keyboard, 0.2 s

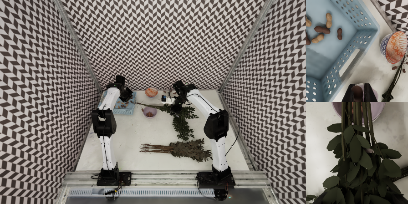R 122 746 528, -35 93 7, 21 1 98, 78. L -189 742 648, 27 86 43, 69 -48 54, 13. Camera 888, -2 78 63, 100 2 0

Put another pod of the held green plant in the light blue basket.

R> x4 L> a19 f14 w12 i3 e2 j4 x4
